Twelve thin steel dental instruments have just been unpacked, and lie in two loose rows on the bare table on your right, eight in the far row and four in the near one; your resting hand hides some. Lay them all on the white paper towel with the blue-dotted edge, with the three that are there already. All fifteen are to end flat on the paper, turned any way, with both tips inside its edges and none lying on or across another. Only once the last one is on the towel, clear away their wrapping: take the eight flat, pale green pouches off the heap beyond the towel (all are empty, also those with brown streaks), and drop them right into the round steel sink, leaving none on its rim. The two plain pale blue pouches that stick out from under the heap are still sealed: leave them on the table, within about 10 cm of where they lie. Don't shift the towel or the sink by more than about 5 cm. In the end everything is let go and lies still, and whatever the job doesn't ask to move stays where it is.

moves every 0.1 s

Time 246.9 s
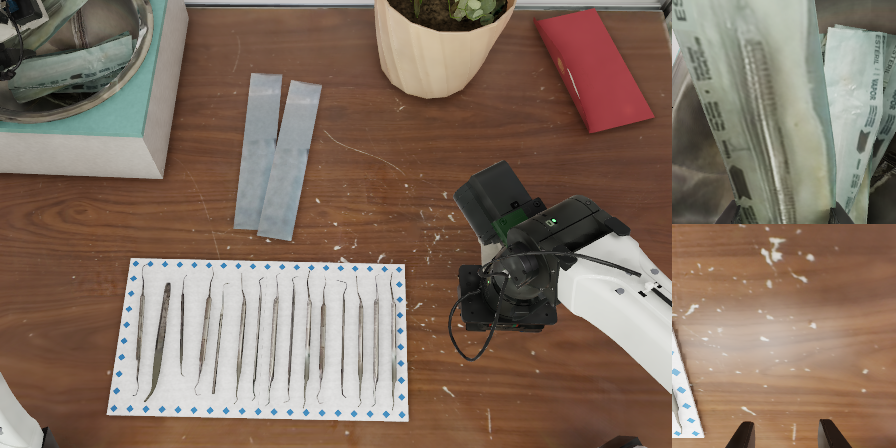C567 R545695303499600498600501496036 L395682396536569563539550423044

L506473505507502496490
L506474505506502496490
L506474504506502496490
L505477503505502497490
L504486500503501497490
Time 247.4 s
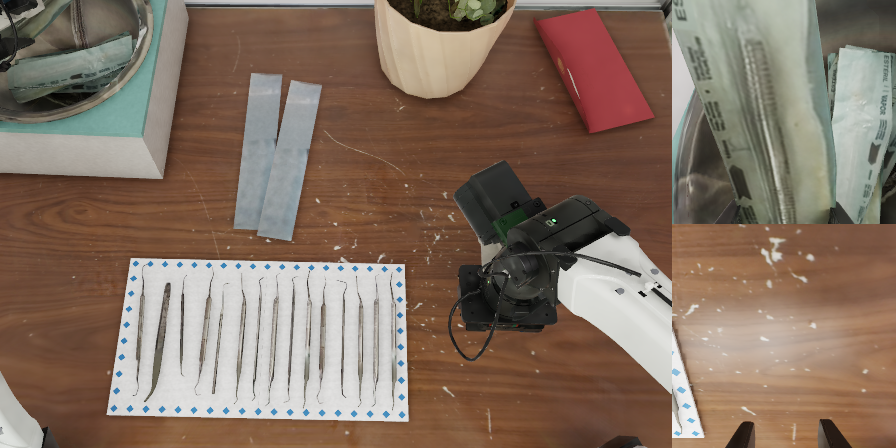C567 R545695303499600498600501496036 L396677398539565565539552424044

L502490499
L501492499
L500493499
L500493499
L500494499
L500494499
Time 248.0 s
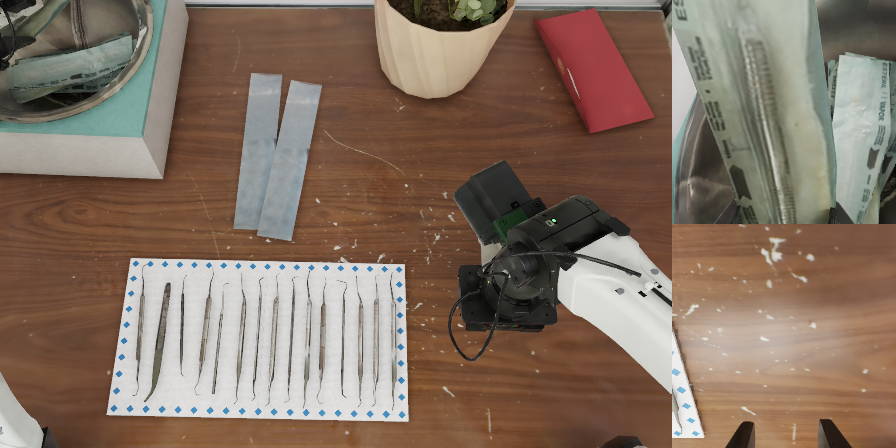C567 R545695303499600498600501496036 L397676398540564565540551424044

L500494499
L500496499
hold
L500502500
L500504500
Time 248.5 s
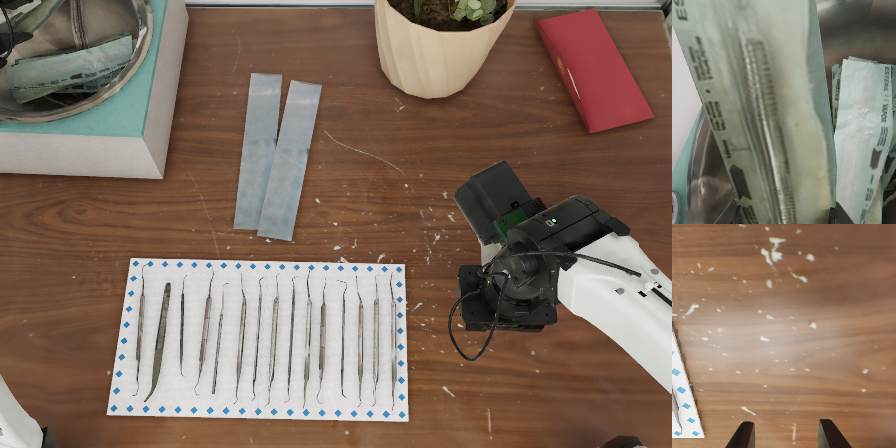C567 R545695303499600498600501496036 L397674398540564566540553425044

L500503500
L500503500
L500503500
L499503500
L499503500
L500502500
L500502500499500501536
L499502500499500501536
L499502500499500501530
hold
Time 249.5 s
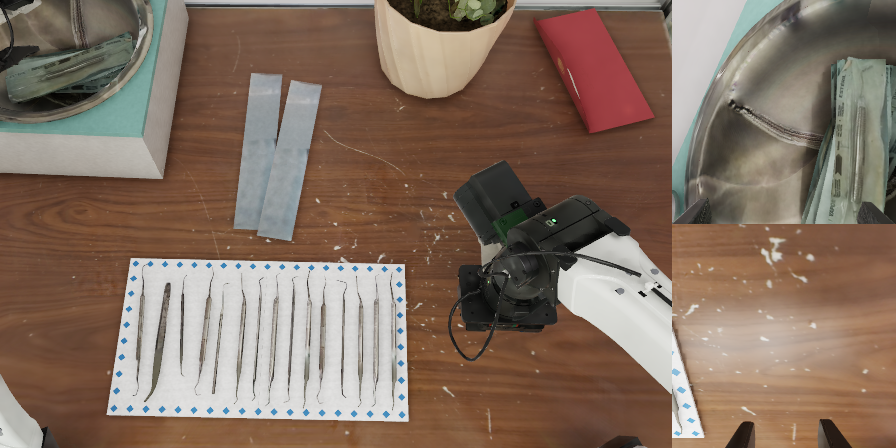C567 R545695303499600498600501496036 L397675397540564566540552425078

hold
hold
hold
L504493494499500504500
L508486486497499508500
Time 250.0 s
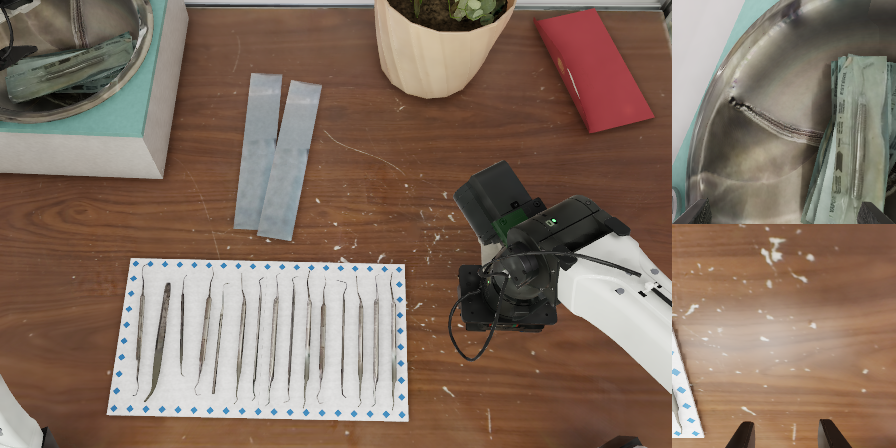C567 R545695303499600498600501496036 L396675397538566565540552424078

L512476477496499512500
L516465471496499514500
L518459468496499516500
L517462466495498516500
L514470465492497516500
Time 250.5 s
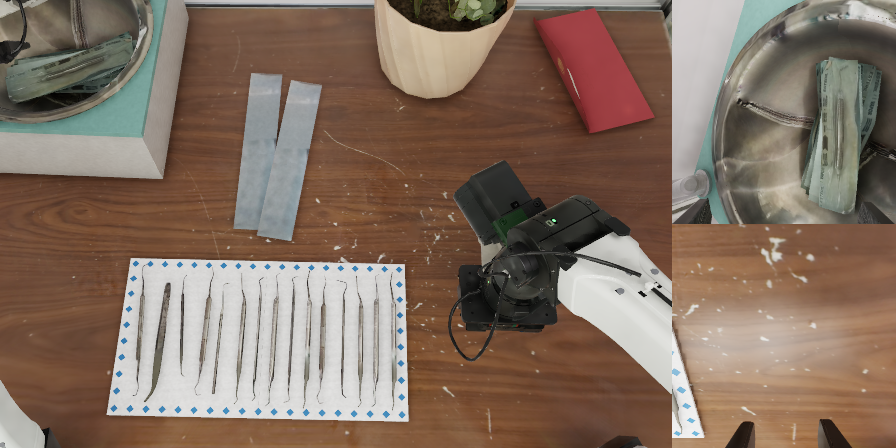C567 R545695303499600498600501496036 L401661388525573563531556423078

L512475465491497516500
L511474465491497516500
L511469465492497517500
L507474473495497512500
L503483481497498508500
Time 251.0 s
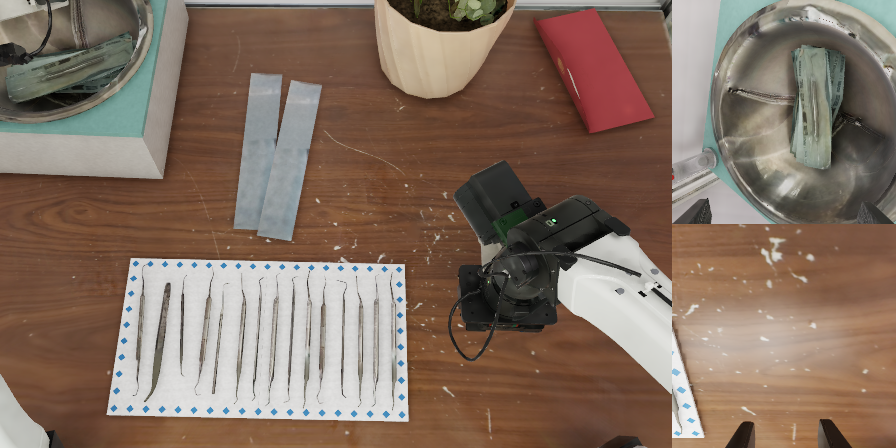C567 R545695303499600498600501496036 L407652378510581557523554419078

L499494487498498504500
L498498492499499502500
L499497495
L500497495
L500496496
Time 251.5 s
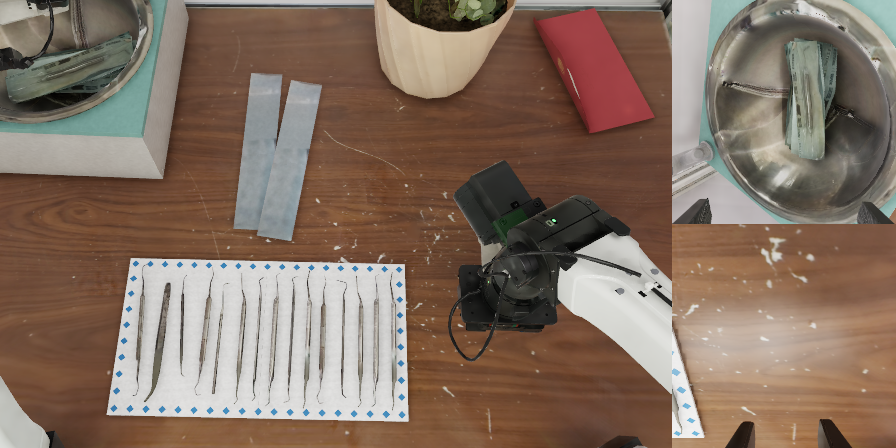C567 R545695303499600498600501496036 L406652376508583556523553418078

L501497498
hold
hold
hold
hold
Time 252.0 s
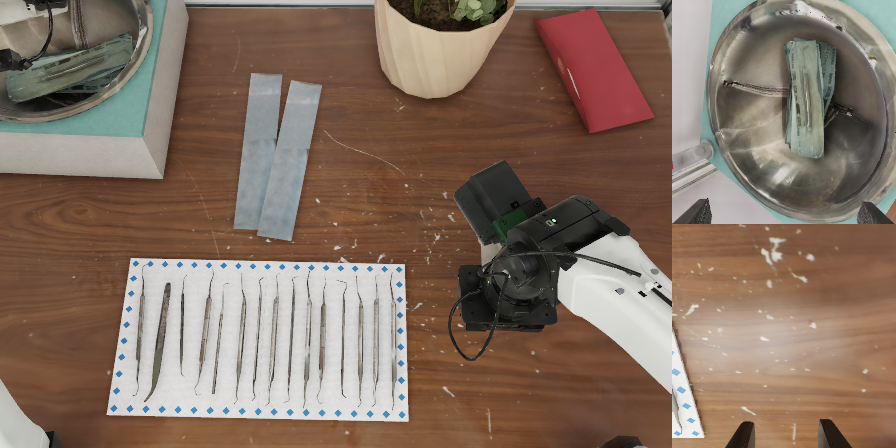C567 R545695303499600498600501496036 L406651375507583556523553418078

hold
hold
hold
hold
hold
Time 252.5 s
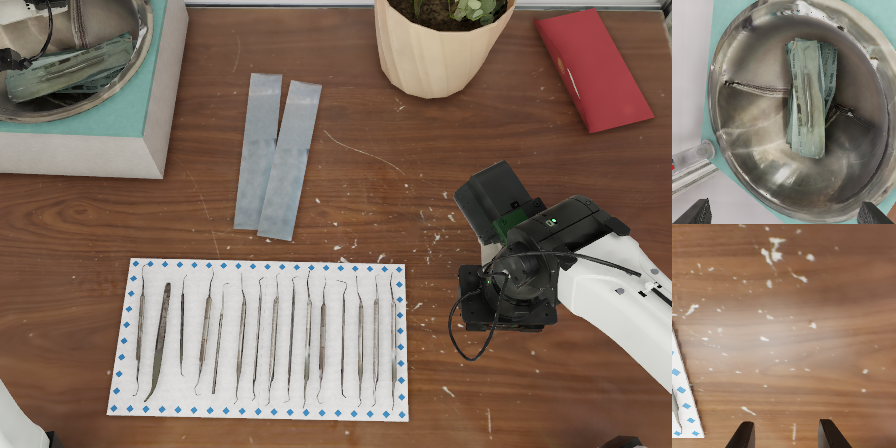C567 R545695303499600498600501496036 L406651376507582556523554419078

hold
hold
hold
hold
hold
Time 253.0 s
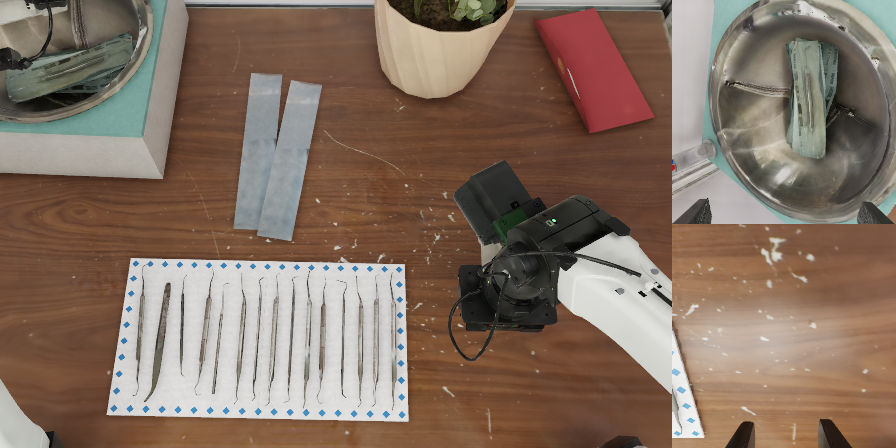C567 R545695303499600498600501496036 L406651376507582556523554419078

done
